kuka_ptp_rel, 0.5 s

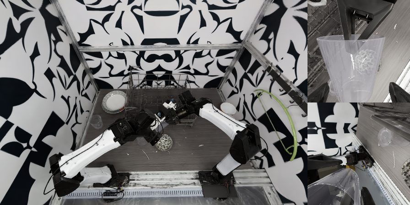R joints 30 94 80 -49 -61 28, 243 3 246, -24 87 -43, 15 -40 -90, 8. L joints -54 69 73 -54 -5 -1, 191 54 259, 42 -46 -78, -78 -62 -5, 86. Camera -129 63 888, 63 -1 -78, -2 -100 0

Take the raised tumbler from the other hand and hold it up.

R: PTP_REL {A1 -0.03, A2 0.09, A3 0.01, A4 0.05, A5 -0.06, A6 -0.07}
R: GRIP(0.0)
L: PTP_REL {A1 0.84, A2 -4.51, A3 5.59, A4 -8.37, A5 1.80, A6 -2.93}
L: GRIP(86.6)
